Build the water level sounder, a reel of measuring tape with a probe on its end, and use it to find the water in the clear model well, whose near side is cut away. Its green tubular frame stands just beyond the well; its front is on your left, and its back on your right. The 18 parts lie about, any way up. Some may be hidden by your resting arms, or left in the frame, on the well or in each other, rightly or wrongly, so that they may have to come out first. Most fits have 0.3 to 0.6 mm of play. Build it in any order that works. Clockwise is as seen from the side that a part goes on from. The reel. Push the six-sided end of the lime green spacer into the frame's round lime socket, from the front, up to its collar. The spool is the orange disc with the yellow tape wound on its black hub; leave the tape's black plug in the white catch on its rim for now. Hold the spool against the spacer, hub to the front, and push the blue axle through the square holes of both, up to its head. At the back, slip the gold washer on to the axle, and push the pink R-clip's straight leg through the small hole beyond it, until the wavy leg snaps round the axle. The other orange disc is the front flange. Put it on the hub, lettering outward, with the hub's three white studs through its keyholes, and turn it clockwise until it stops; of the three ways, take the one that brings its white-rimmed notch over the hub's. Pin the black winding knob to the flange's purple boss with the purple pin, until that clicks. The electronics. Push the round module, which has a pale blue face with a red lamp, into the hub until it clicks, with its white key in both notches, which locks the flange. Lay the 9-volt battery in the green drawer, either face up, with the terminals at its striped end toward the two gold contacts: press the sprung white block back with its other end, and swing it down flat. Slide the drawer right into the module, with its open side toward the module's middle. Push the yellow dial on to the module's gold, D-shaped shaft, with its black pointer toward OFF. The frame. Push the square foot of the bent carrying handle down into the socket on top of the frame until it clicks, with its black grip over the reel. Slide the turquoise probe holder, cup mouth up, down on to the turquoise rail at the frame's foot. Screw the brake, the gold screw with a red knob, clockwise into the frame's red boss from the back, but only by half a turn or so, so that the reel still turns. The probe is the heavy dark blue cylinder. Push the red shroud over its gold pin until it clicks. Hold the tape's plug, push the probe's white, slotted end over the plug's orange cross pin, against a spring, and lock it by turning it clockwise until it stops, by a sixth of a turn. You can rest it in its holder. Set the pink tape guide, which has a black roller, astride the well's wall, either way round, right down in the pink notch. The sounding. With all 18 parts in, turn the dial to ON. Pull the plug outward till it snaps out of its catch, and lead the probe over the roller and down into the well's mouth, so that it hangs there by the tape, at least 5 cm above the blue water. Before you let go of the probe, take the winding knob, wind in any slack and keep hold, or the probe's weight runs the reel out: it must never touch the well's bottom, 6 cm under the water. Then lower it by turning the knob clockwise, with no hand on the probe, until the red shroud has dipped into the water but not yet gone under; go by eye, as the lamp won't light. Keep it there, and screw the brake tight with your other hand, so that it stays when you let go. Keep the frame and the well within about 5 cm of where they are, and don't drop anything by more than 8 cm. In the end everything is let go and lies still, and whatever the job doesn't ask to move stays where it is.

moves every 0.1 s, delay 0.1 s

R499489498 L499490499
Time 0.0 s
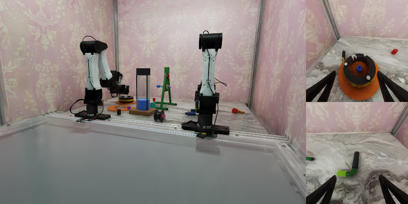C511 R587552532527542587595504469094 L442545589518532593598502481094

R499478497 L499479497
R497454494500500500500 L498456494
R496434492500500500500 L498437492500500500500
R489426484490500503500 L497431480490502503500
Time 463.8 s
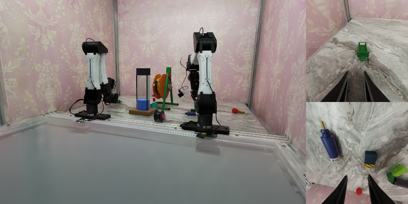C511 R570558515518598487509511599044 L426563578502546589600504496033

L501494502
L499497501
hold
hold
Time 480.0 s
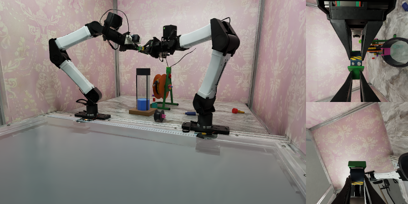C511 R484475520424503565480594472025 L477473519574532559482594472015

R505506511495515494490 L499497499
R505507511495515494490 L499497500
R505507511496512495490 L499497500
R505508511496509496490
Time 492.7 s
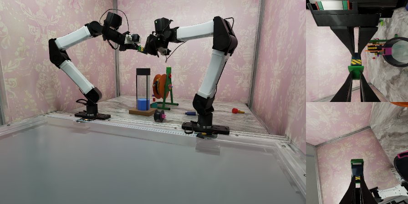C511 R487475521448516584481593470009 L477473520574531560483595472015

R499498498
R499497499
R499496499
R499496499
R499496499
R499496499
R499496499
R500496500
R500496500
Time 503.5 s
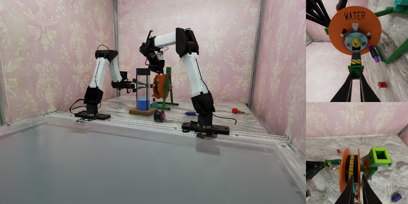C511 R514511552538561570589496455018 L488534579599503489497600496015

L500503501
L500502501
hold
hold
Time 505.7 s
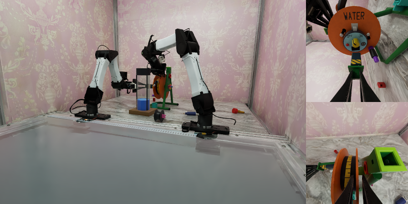C511 R517516555539561569588496453018 L488534579599503489497600496015

R499494500
R499494500
R500494500
R500493500
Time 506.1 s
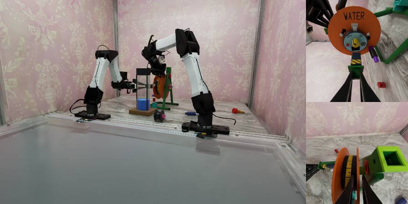C511 R517516555538561569589496454018 L488534579599503489497600496015

R500494500
R500495501
R500497501
R500498501
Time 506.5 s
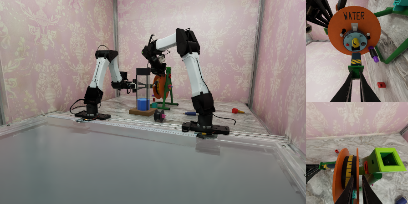C511 R517515555538561570589497454018 L488534579599503489497600496015

hold
hold
R500499500500500500482
R500500500500500500482
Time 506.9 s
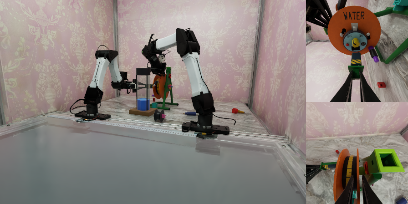C511 R517515555538561570589498454012 L488534579599503489497600496015

R500500500500500500494
hold
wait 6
L503499498500502501490
L505499496500504501490
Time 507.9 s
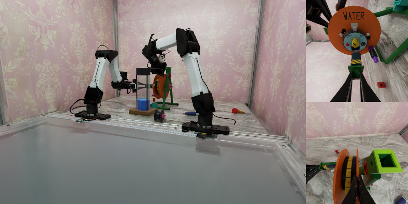C511 R517515555538561570589497454005 L488535579599503489496600495015

L506498496501504500490
L507496492501506500490
L508496490501507500490
L507496491501506500490
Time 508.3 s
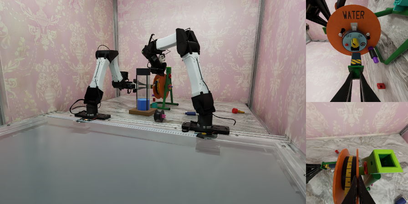C511 R517515555538561570589497454005 L489535579599504487495600494015

L504496492501505499490
L502496493501504499490
L501496494501504499490
L501496494501503499490
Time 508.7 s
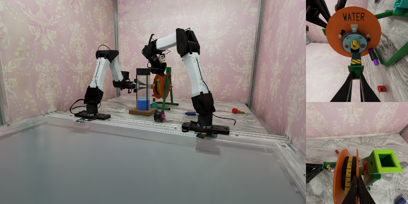C511 R517515555538561570589497454005 L490535578599504485495600494015

L501496494501503499490
L501496495501503499490
L501497496
L501498498
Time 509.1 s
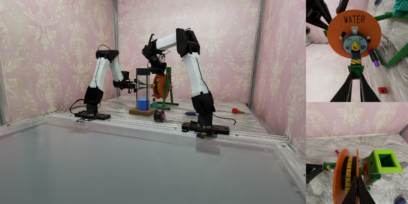C511 R517515555538561570589497454005 L490534577599504483495600495015

hold
hold
hold
hold
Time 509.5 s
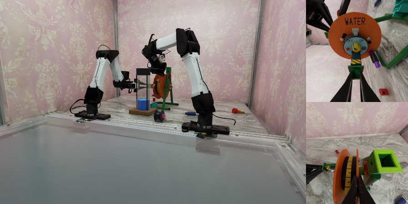C511 R517515555538561570589497454005 L490534576598503482496600495015

L501500500
L503501500500500499490
L504501499500501498490
L505503499
L503502500
L502499501500501499490
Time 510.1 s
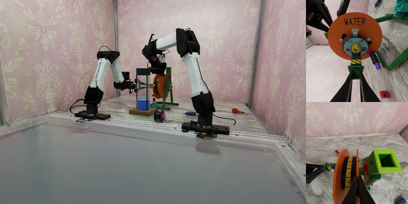C511 R517515555538561570589497454005 L492534576598502481497600495015

L501498501
L501498502500501499490
L502499502500501498490
L503500502500502497490
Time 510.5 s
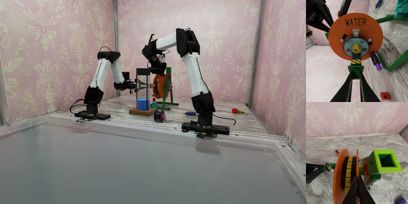C511 R517515555538561570589497454005 L492534576598501480498600494015

L503500503500502497490
L503500502500501497490
L501500502499500498490
L501500502498500498490
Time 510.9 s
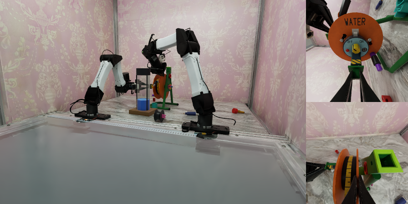C511 R517515555538561570589497454005 L493535576597499476500600494015

L501501504496500499490
L501501506496499499490
L501502506491499500490
L501503507487498501490
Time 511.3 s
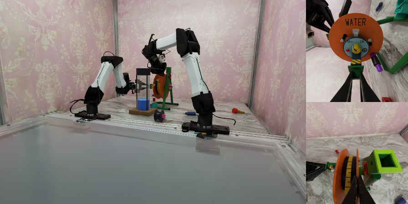C511 R517515555538561570589497454005 L493534577597498474500600493015

L501503507488498501490
L501502506492498500490
L501502505495497499490
L500502505497497499490
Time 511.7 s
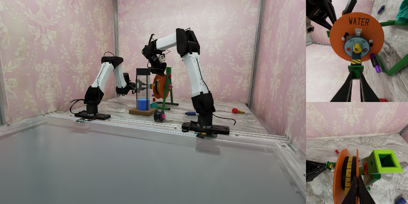C511 R517515555538561570589497454005 L493535577596498474497599485015

L500502505497497499490
L501502505497497498490
L500502505498497498490
L500502505498497498490
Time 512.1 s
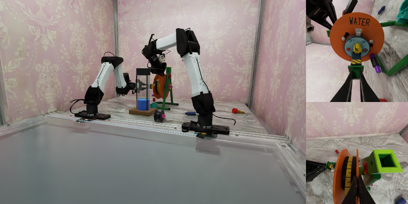C511 R517515555538561570589497454005 L493535577596498474497599484015

L500501505498497498490
L500502505498498499490
L500501504498498499490
L500501504
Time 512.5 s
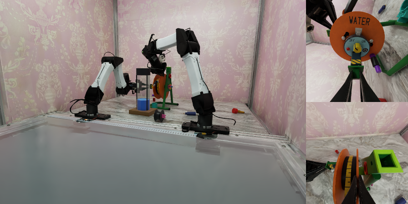C511 R517515555538561570589497454005 L493535577597498475498599484015

L500501503
L500501503
L500501502
L500501502
L500501502
L500501502
L500501502
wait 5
L500500501504499499490
L500499501509498499490
L500498501510497499490
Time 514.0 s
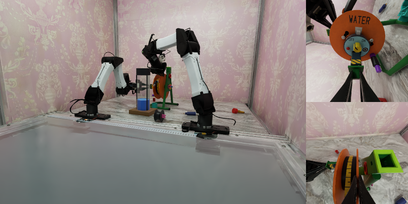C511 R517515555538561570589497454005 L493535578597498476499599485015

L500498499508497501490
L499497498506497502490
L499497498505497502490
L501498498504498501490
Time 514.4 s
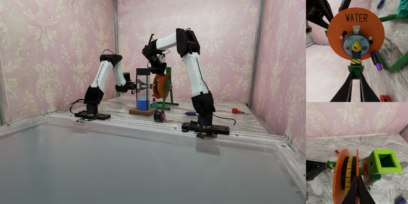C511 R517515555538561570589497454005 L494535578597500477498600491015

L503499497503498500490
L505499496
L506499495
L508499494501499499490
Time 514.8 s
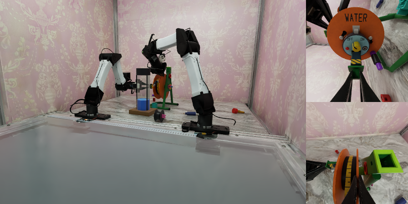C511 R517515555538561570589497454005 L494534578598501478498600492015

L509499493
L509499494
L508499494
L506499495
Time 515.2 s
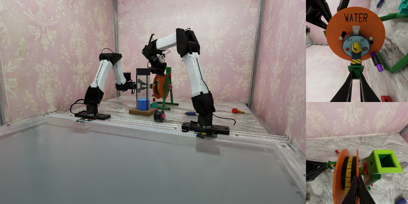C511 R517515555538561570589497454005 L495534577598500478498600492015

L505499496
L504499496
L504499496
L504499496
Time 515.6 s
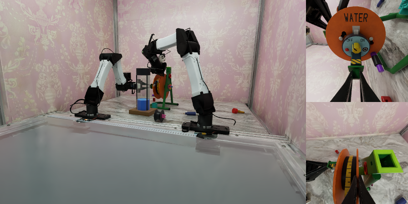C511 R517515555538561570589497454005 L495534577598500479498600492015

L504499496
L504499496
L503499497
L502499497
